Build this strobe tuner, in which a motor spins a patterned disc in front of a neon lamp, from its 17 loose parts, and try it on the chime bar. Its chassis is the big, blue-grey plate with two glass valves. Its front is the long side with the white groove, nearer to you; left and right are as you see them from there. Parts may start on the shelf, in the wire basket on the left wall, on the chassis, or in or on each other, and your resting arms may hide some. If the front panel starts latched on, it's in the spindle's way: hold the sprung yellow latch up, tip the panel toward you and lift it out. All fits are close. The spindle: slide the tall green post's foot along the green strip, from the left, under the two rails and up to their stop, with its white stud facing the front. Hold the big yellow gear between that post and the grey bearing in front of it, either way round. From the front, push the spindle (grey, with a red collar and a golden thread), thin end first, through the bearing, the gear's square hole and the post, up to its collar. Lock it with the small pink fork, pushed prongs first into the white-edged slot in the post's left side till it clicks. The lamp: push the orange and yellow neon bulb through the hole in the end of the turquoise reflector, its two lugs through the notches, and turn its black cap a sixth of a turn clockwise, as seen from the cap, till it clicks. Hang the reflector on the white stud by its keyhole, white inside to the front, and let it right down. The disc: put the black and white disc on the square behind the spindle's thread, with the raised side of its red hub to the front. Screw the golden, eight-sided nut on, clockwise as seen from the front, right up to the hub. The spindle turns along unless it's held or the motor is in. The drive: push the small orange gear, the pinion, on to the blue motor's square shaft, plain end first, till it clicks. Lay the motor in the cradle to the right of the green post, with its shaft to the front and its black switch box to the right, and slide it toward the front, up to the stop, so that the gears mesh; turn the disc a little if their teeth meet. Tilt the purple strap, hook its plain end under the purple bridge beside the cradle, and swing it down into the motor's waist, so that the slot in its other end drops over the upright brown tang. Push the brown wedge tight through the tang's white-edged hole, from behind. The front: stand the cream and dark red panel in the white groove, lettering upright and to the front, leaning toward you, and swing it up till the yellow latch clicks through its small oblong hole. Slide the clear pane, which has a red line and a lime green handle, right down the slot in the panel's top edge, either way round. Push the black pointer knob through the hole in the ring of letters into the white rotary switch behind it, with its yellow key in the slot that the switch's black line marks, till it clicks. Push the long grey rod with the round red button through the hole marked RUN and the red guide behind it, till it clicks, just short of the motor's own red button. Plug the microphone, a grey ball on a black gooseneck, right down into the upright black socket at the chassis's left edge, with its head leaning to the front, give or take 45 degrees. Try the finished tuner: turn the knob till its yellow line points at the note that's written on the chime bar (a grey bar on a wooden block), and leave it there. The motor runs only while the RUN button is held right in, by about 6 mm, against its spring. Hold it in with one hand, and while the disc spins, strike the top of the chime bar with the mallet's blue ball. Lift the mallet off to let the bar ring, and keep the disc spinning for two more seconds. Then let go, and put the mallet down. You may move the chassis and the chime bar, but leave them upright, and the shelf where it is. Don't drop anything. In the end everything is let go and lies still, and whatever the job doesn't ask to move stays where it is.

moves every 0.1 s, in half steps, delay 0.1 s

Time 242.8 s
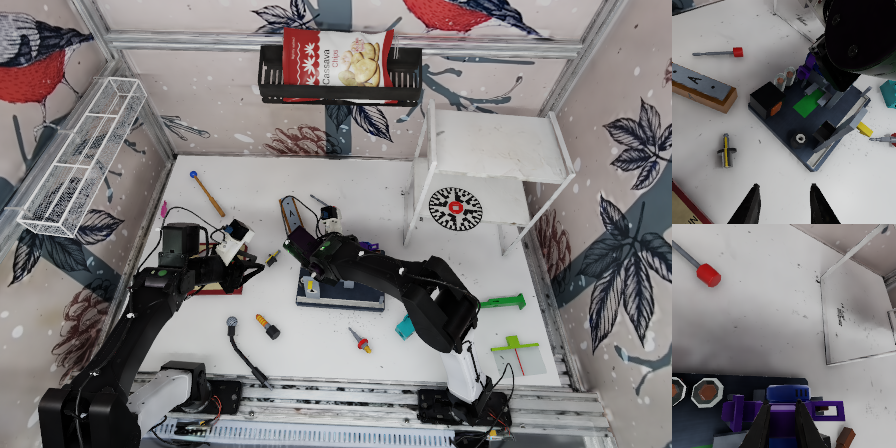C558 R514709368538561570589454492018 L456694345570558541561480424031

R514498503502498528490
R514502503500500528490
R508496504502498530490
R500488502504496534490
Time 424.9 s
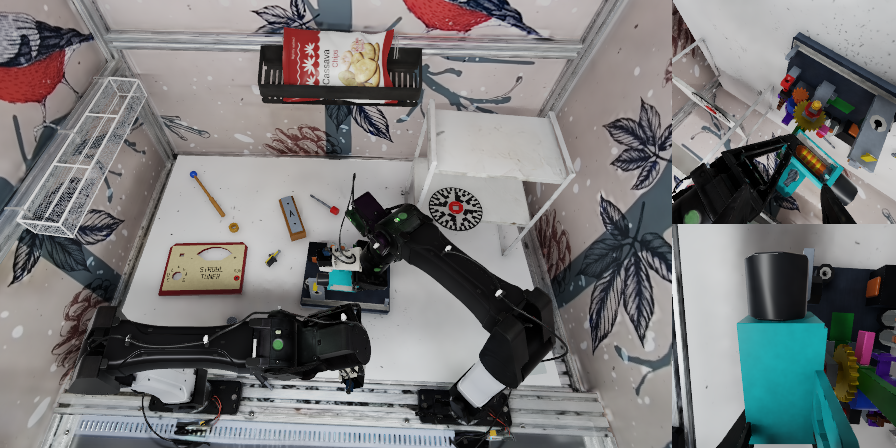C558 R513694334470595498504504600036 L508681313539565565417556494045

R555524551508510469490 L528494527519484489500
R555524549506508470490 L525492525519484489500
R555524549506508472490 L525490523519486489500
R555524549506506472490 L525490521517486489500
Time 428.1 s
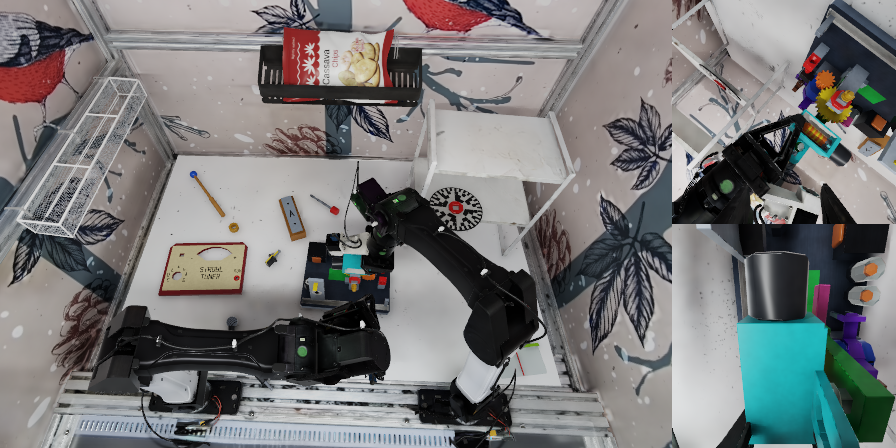C558 R521698345485599502510499599036 L514680317537552577422563494045

hold
hold
hold
R498502498498500500490
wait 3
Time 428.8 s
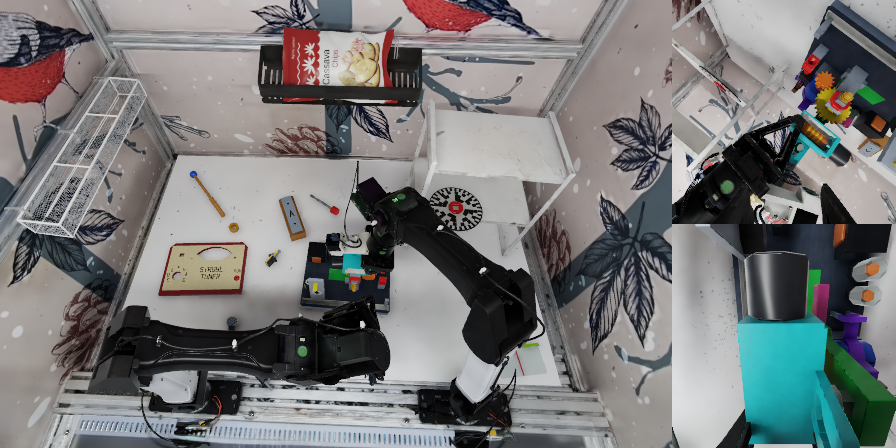C558 R521698345485599502510500600036 L514680317537553577422562495045

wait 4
R500500504
R500500508
R501500512
R503500516
R503500514
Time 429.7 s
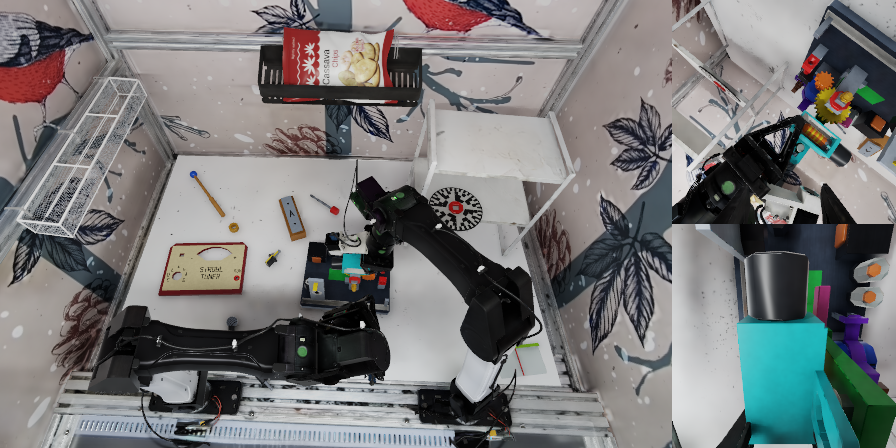C558 R521698345485599499509502600036 L514681317537553576422562495045

R505500512
R505502514
R503500514
R505500514
R505500514
R503500514
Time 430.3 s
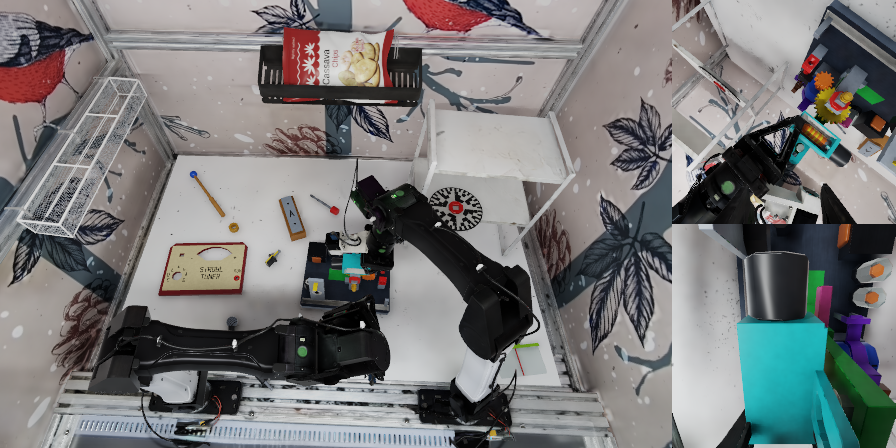C558 R521698345484599498508503600036 L514681317537553576422562495045

R503500512506502498490
R503500512506502498490
R503500512506502498490
R503500512
R503500512
R501500510
R501500510
R501500510
R501500510
R501500510
R501500510
R501500510
R501500510
R500500508
R500500508
R500500502
R498500496502500500490
R498500492
R497500486504502500490
R497500480506504500490
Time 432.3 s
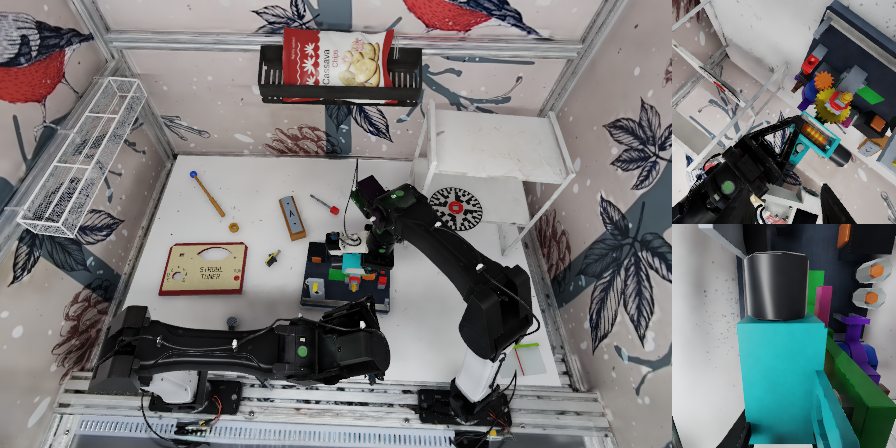C558 R521698345485599499508502600036 L514681317537553576422562495045

R497500476506504500490
R501500474
R500498464494498500490
R500498466492496500490
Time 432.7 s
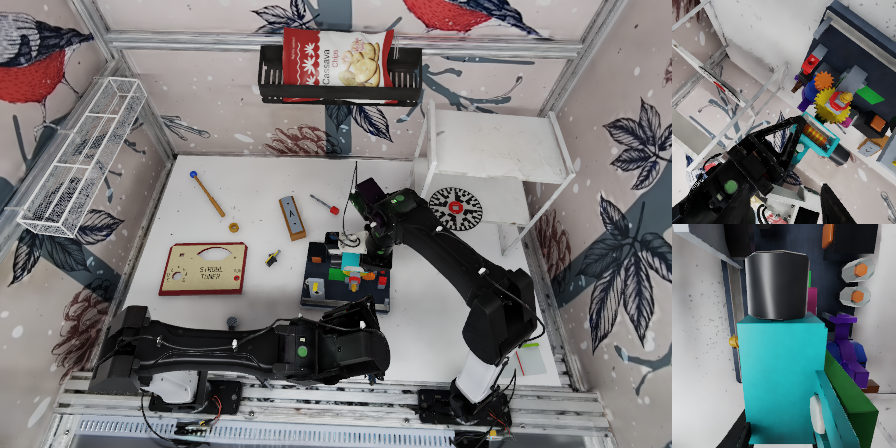C558 R521699347485599505512496599036 L514681317537553576422562495045

R500498466492496500490
R498498464492496500490
R500498464492496500490
R500498468492496500490
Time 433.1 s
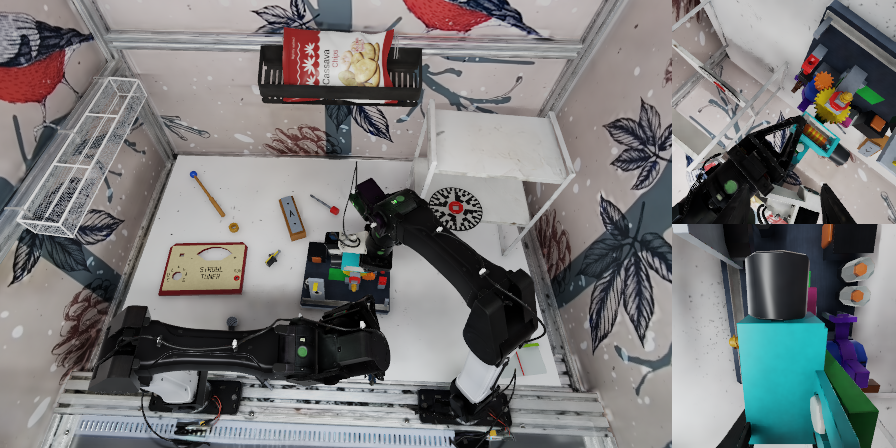C558 R521699347485599506513496599036 L514681317537553576422562495045

R500498470492496498490
R500498470490496501490
R502498472490496501490
R501498476490496501490
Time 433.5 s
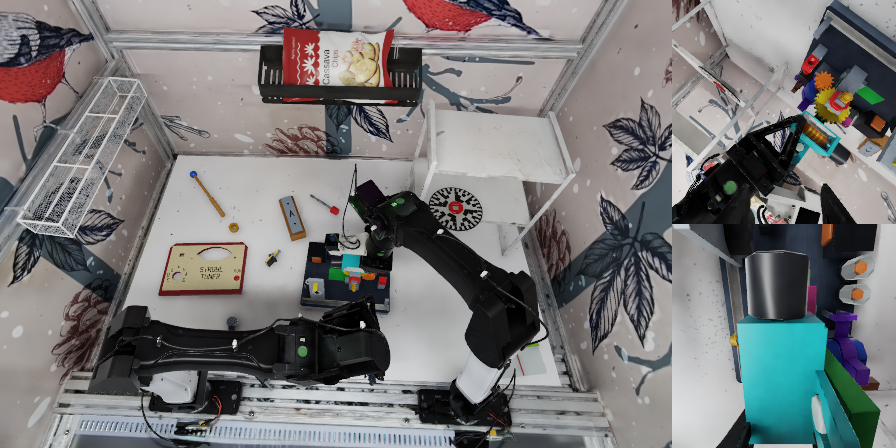C558 R521699346486599507512495599036 L514681317537553576422562495045

R499498480492496500490
R499498482492496500490
R499498488494498502490
R494498496
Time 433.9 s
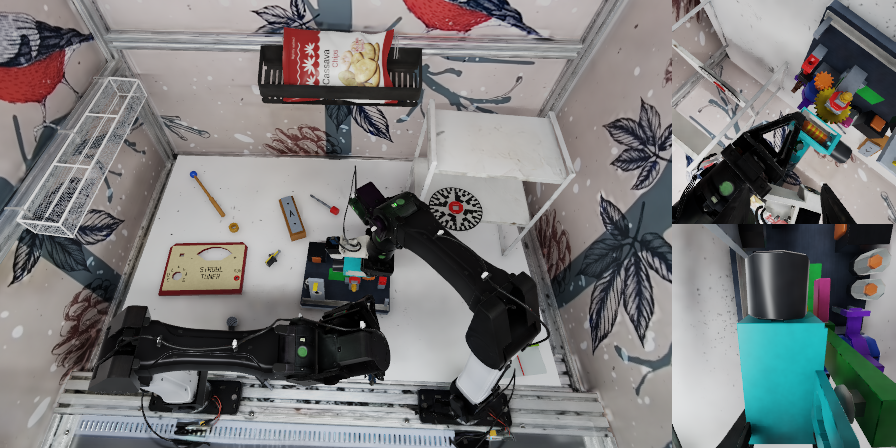C558 R522699343487599503512499599036 L514681317537553576422562495045

R492496502
R494498504
R496498504
R496498506
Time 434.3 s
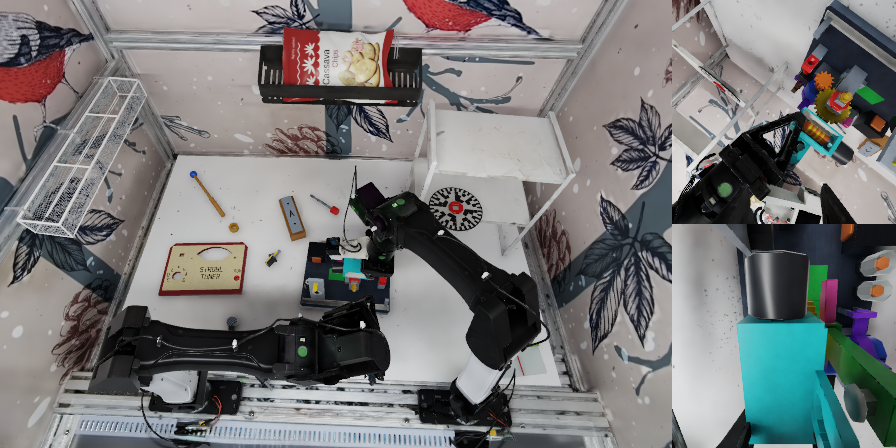C558 R521699342486599502511500599036 L514681317537553576422562495045

R496498506
R498498506
R498498504
R498498504
hold
R498498508
R499498514500498500490
R499498518
R499502518496498498490
R501512512494498496490
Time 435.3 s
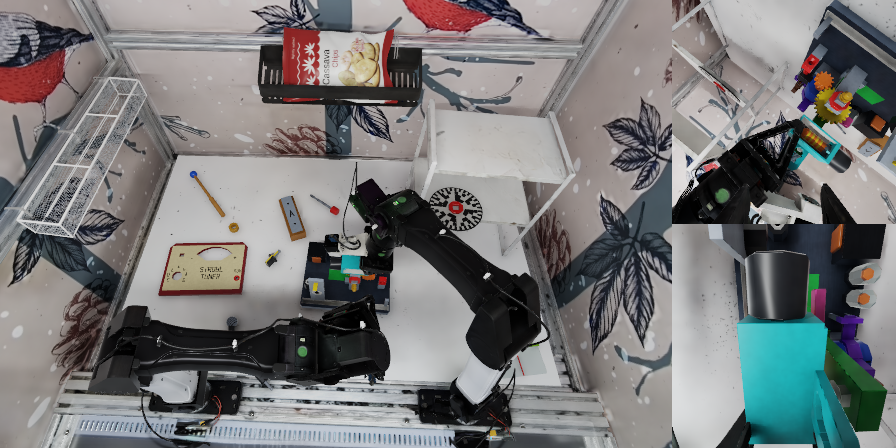C558 R520696344484599505510497599036 L514681317537553576422562495045

R504520506492500494490
R508524502490500495490
R508522502492502494490
R506522502492502494490
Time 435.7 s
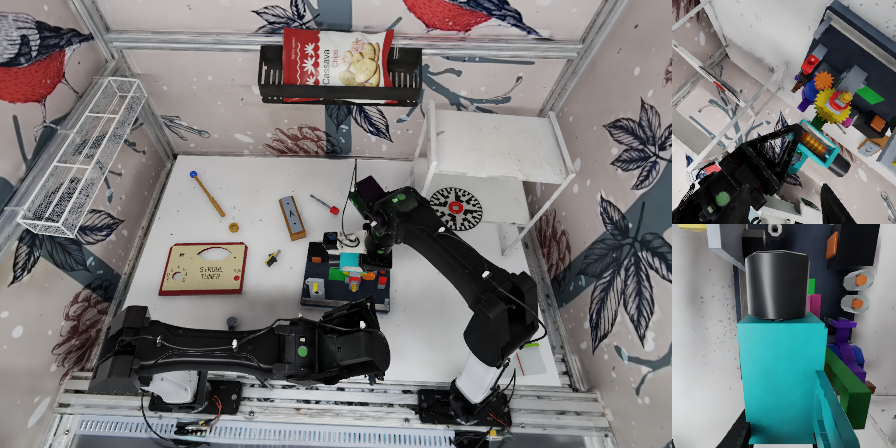C558 R519696345483598505508497600036 L514681317537553576422562495045

R506520502492502494490
R506518502494502494490
R504508502
hold
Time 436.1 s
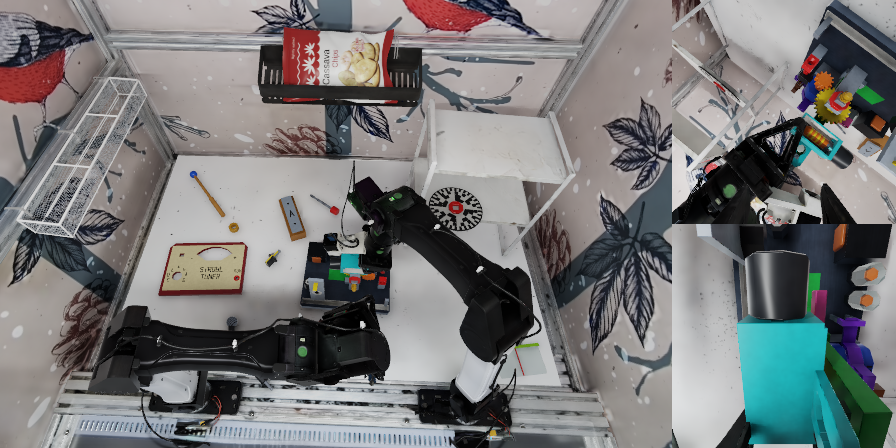C558 R520698345486599501509500600036 L514681317537553576422562495045

hold
hold
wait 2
R502502502498500498490
R504502502496500498490
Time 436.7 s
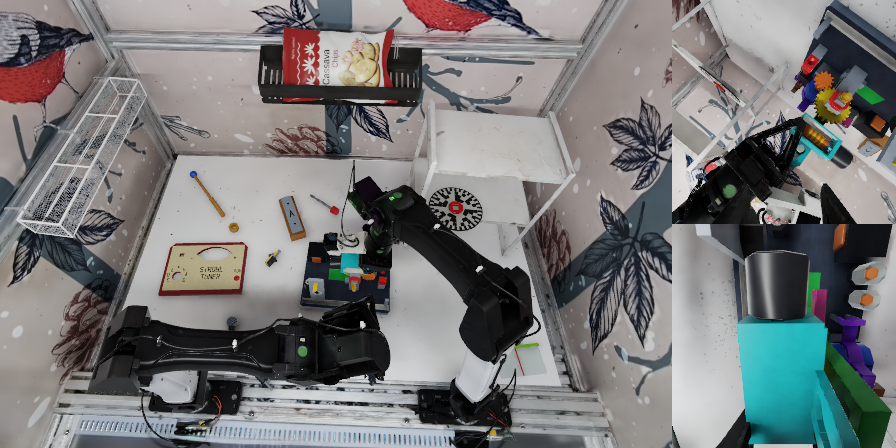C558 R520698345486599501509500600036 L514681317537553576422562495045

R504502502
hold
hold
hold
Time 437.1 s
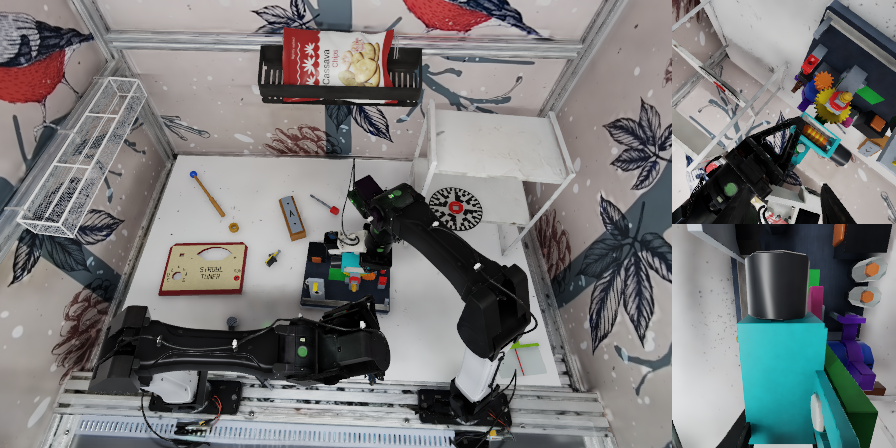C558 R521698346487599500509501600036 L514681317537553576422562495045

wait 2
R500500502
R500498506
R501500510
R501500510
R500500506
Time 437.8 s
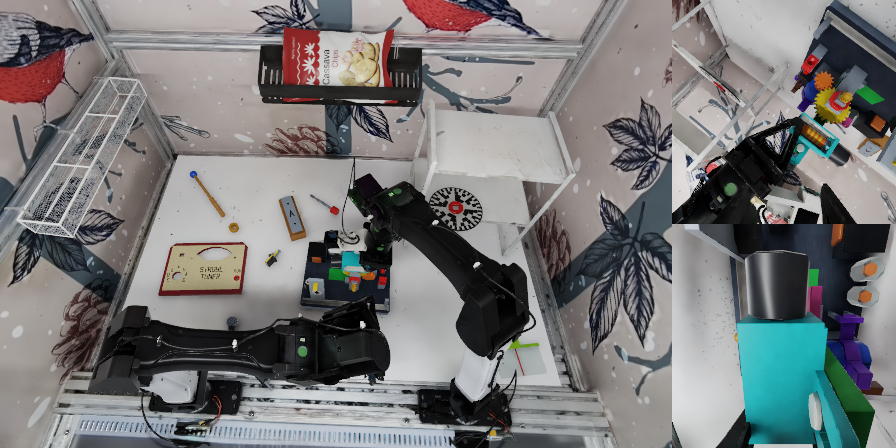C558 R521698347487599500509501600036 L514681317537553576422562495045

R498500504
hold
hold
hold
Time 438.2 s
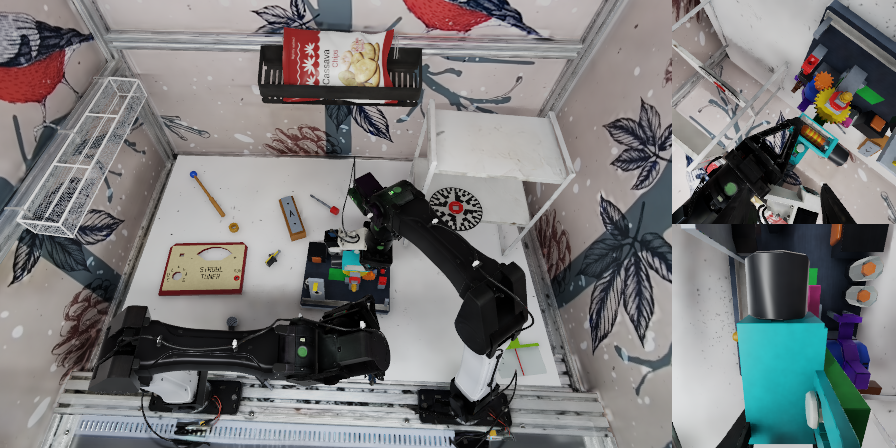C558 R521698347487599499509502600036 L514681317537553576422562495045

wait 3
R496504504
R496508506504500502490
R496512506
R498518504
R498522504
R498522504
R500518502
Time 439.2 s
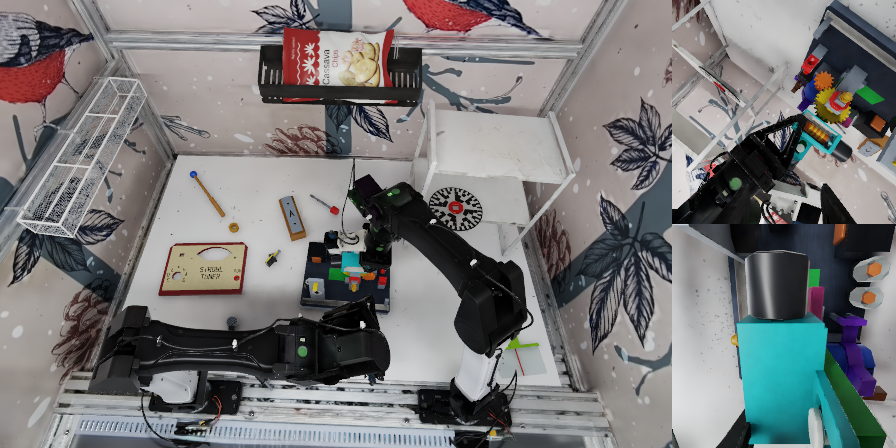C558 R521700347487599499509503600036 L514681317537553576422562495045

R502516502
R502516500
R502514500
R502514500
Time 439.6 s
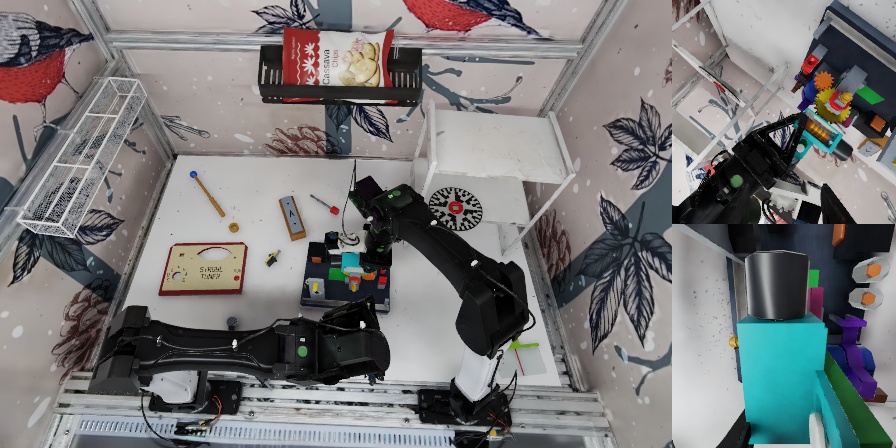C558 R521701347486599499509502600036 L514681317537553576422562495045

R502514500
R502514500
R502512500
R504512500
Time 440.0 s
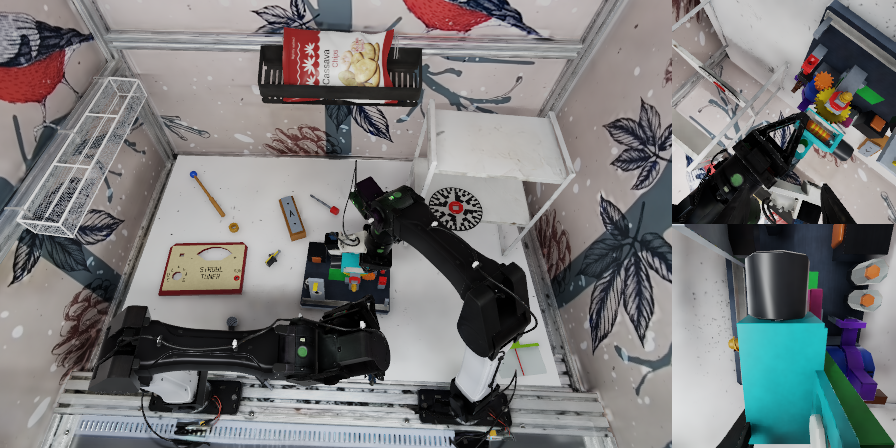C558 R520701347484599500509501600036 L514681317537553576422562495045

R504510500
R504510500
R504510500
R504510500
R504510500
R504508500
R504510500
R504510500
R504510500
R504512500498500494490
R502516500500500494490
R502516500500500494490
R502516500498500494490
R504514502498500494490
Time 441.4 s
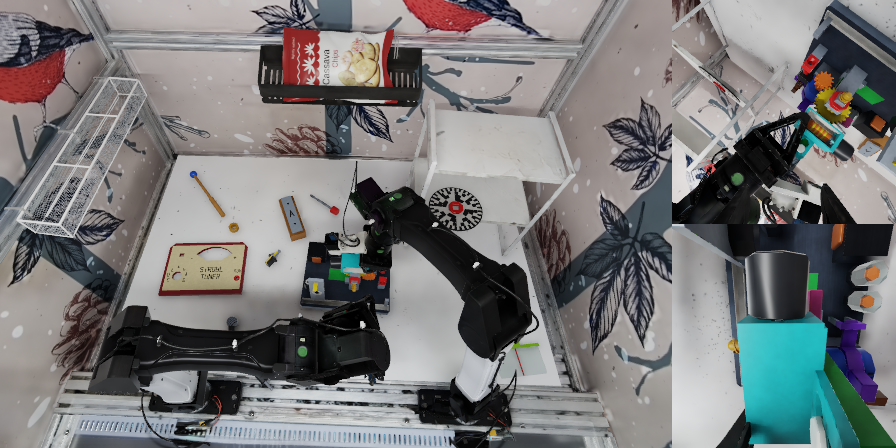C558 R520701347484599501509501600036 L514681317537553576422562495045

R504514502498500494490
R504514502498500494490
R504514500498500494490
R504514500498500494490
R504514500498500494490
R504514500498500494490
R502514500
R502514500
R502514500
R502514500
R502508502500500498490
R502500502500500500490
R502500502500500500519
R502500502500500500519
R500500500500500500517
R500494498
R500486494
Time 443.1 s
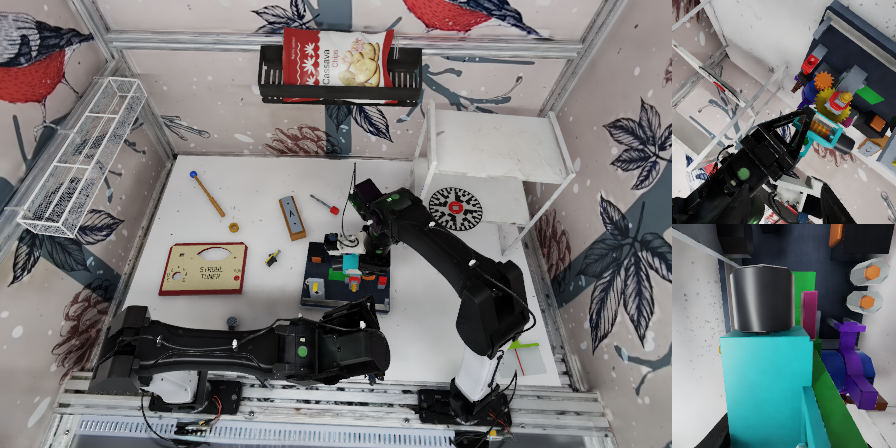C558 R520703348485599501509500600053 L514681317537553576422562495045

R502484494
R502484494
R502486494
R500486494
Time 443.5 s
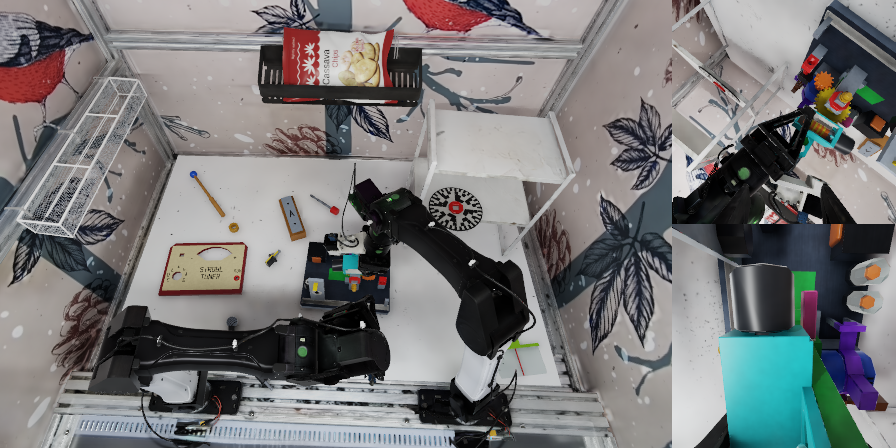C558 R520703348485599501509500600053 L514681317537553576422562495045

R500486496
R498486498
R498486500
R496486502
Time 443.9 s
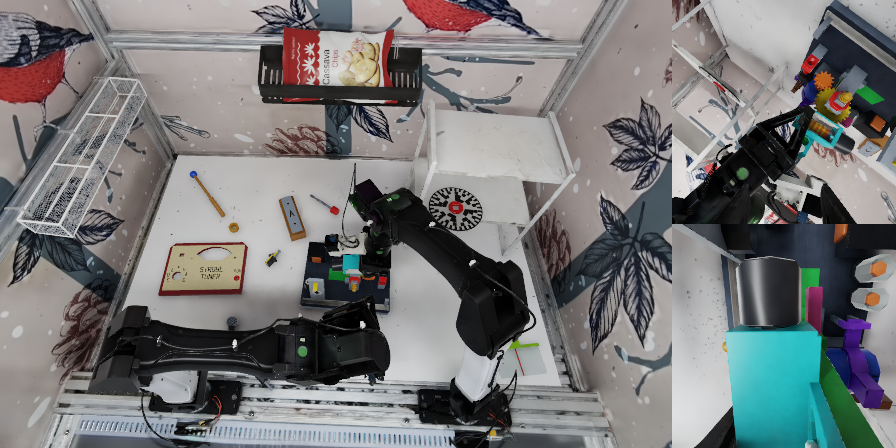C558 R521703347486599500509501600053 L514681317537553576422562495045

R496490502
R496494502
hold
hold
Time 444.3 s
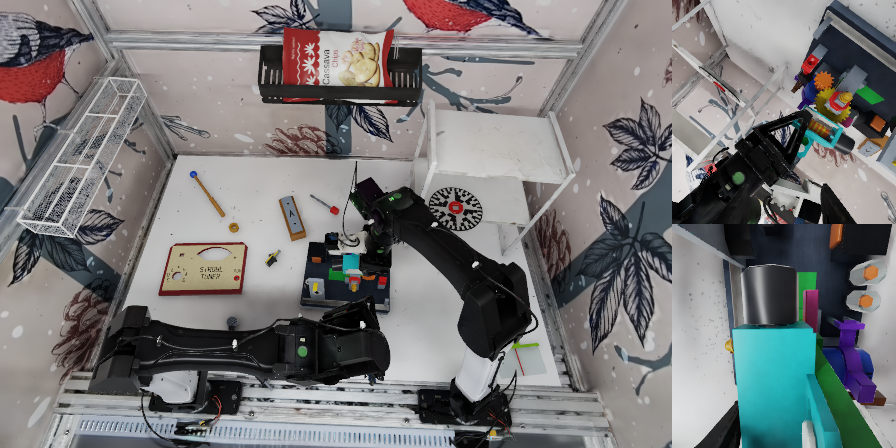C558 R520701347484599501509500600053 L514681317537553576422562495045

hold
R502490500
R504478500
R506468500
R508464498
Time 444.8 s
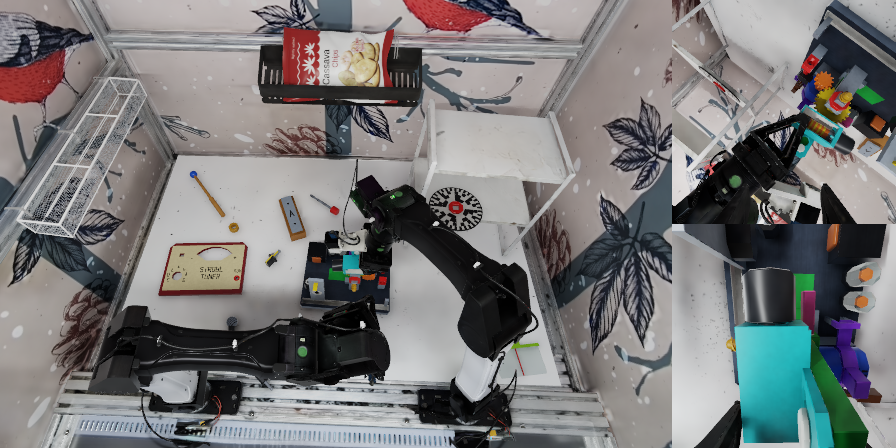C558 R520698348483599502509499600053 L514681317537553576422562495045

R510466493
R512468491
R510482491
R508494492
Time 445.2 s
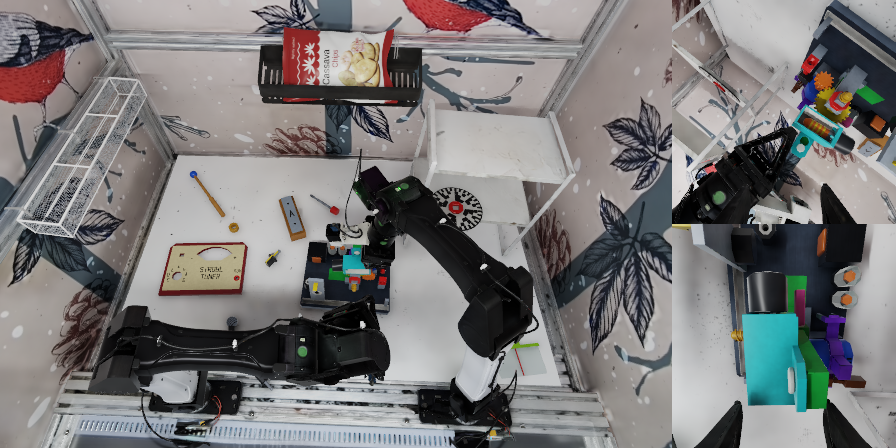C558 R521692348483598503509499600053 L514681317537553576422562495045

R516498493494510508500
R524494497495522520500
R532492498496532530500
R528492498496536534500
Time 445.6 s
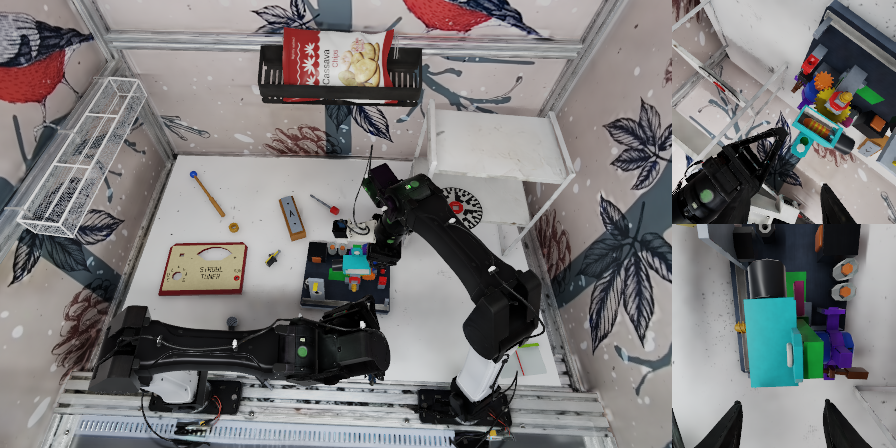C558 R526691348477597502517502599053 L514681317537553576422562495045

R518494501494536538500
R512498505494536540500
R512502505494536540500
R512500505494536542500
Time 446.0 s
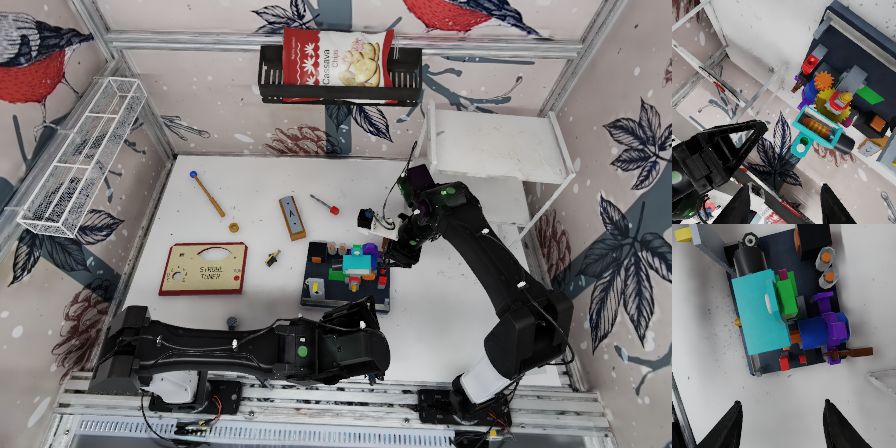C558 R532689347461592507535508593053 L514681317537553576422562495045

R512498507496536542479
R513496509496536544479
R511498509496534544489
R511500509496534544500
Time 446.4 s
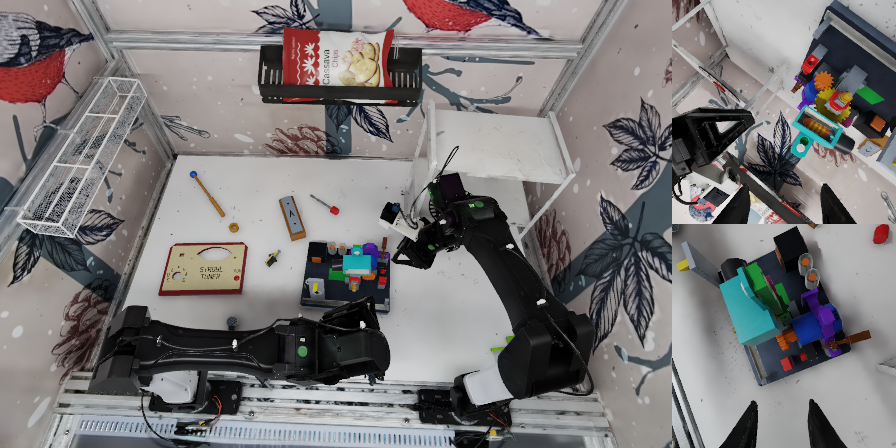C558 R538688347446583514550517585033 L514681317537553576422562495045

R513500509496534544500
R513500509496534544500
R515498511497536546500
R515498511497534546500
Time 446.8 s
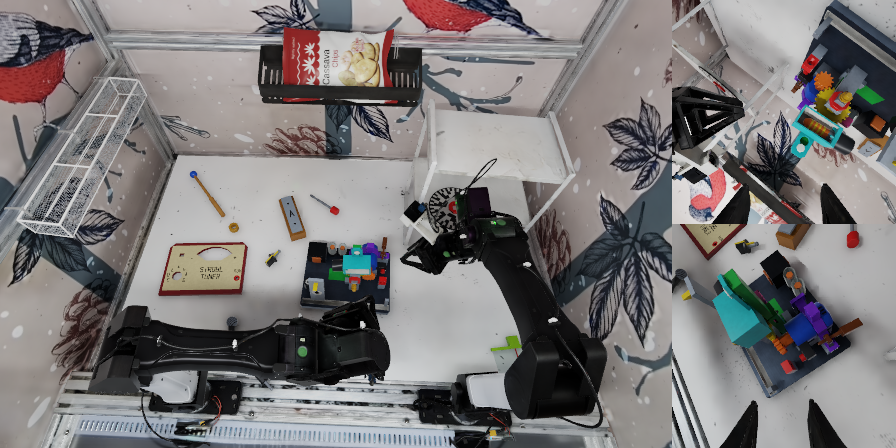C558 R543689346435572525561530573033 L514681317537553576422562495045

R515498511499534546500
R515496513499534546500
R517496513499534546500
R519494515498534544500
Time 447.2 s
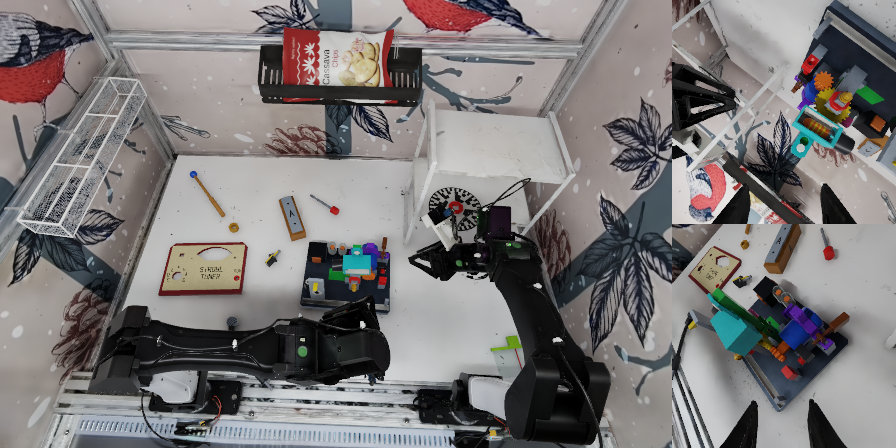C558 R547690346429561535567542561033 L514681317537553576422562495045

R521496515500534544500
R521496515500532544500
R523496517500532544500
R523494519500532544500
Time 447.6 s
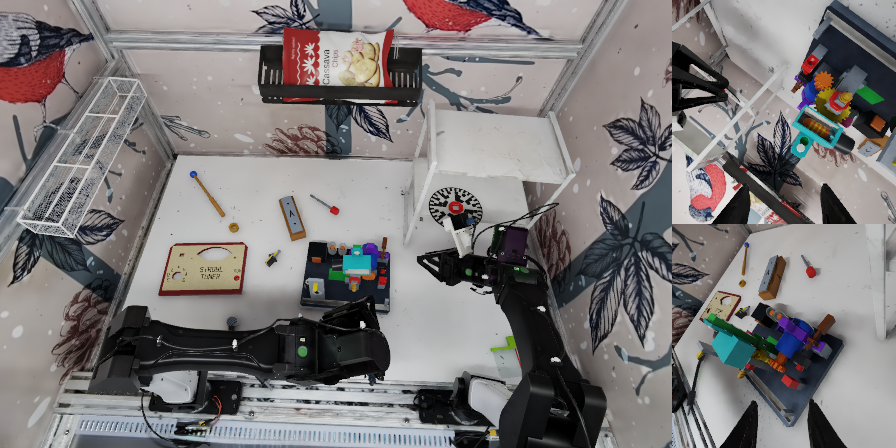C558 R552691346427546551568558545033 L514681317537553576422562495045

R525496519502532544500
R527494517502534544500
R529490518504534544500
R531488520504534542500
